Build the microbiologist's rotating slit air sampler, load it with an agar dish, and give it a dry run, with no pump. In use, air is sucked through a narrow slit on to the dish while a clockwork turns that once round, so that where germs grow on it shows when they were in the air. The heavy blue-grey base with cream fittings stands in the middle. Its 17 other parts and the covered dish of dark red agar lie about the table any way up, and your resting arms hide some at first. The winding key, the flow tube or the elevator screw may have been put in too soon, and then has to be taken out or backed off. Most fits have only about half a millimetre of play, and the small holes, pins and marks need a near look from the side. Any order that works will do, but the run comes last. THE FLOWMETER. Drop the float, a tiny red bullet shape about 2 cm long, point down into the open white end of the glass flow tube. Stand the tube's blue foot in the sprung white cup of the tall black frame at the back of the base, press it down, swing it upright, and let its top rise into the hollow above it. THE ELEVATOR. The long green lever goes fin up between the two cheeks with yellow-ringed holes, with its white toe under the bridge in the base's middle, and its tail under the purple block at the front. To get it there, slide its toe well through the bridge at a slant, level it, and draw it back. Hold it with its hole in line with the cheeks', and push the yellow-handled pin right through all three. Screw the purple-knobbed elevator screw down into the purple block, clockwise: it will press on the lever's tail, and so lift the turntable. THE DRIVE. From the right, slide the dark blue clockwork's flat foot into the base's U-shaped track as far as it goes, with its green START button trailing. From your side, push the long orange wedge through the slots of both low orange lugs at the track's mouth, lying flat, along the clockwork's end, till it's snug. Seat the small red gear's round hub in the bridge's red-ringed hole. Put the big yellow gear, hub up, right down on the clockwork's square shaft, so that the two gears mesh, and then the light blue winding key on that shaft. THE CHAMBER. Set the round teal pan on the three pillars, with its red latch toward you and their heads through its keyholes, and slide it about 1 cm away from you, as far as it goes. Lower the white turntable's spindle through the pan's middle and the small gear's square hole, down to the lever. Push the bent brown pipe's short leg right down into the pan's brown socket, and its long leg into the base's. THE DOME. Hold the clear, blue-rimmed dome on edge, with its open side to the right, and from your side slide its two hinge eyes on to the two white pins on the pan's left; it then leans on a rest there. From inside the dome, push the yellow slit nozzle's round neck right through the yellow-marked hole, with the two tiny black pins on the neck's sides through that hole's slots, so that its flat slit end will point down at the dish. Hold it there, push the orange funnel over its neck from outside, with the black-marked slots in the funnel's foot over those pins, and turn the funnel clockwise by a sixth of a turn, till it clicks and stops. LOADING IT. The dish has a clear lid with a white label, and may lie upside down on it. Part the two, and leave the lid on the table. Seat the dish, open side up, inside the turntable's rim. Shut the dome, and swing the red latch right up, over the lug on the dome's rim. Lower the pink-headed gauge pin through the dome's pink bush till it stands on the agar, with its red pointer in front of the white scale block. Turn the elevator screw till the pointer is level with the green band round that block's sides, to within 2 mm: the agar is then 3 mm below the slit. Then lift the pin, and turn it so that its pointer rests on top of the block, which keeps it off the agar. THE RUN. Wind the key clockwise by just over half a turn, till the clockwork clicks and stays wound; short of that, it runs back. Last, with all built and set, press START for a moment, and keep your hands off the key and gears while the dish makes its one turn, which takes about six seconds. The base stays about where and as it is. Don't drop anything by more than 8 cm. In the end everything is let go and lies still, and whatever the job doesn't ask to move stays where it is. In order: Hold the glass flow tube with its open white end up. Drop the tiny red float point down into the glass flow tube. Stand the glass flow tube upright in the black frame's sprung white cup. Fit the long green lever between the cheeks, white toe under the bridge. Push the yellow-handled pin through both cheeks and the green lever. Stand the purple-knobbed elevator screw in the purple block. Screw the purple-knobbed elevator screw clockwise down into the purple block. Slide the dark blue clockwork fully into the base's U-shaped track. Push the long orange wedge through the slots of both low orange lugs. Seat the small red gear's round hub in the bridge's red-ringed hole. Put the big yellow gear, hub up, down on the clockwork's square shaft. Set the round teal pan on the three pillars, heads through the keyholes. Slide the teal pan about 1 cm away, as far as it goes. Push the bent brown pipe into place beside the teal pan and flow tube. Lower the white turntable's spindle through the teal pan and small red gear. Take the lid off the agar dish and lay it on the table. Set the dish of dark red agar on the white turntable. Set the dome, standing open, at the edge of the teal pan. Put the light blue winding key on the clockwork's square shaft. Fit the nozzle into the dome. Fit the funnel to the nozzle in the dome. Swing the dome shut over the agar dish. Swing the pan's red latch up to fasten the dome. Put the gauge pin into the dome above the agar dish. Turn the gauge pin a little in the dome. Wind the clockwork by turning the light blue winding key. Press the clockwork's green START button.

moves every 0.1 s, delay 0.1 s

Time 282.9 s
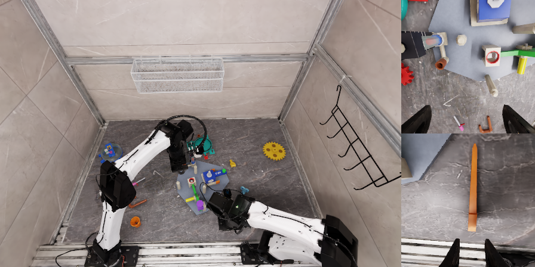C550 R529711299498599511600501508031 L475690358506600502528500404082

R498502505503502499500 L465507561506448494500
R498501505503501500500 L465513563505448494500
R499501505503501500500 L468520563505451495500
R499501505503501499500 L471524564506453495500
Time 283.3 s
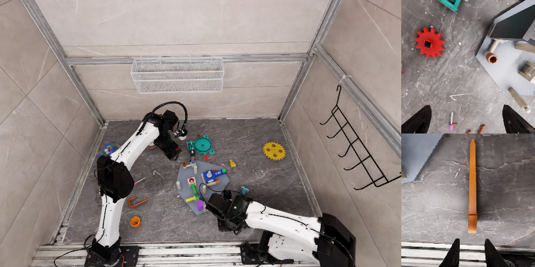C550 R528712299498599511600501506031 L462694375507600507572500430082

R500501504 L493532563508466495500
R501500504 L512537563510477495500
R501500503 L518536546508487497500
R501499502 L513533527505492499500
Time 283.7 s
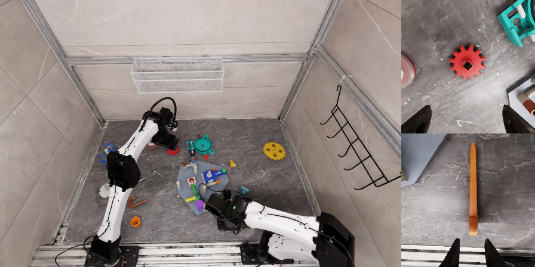C550 R528712299499599513600500505031 L458707393507599512590499457082

L507516511503495500500
L506502509504497499500
L505498510505498499500
L504498509505498499500
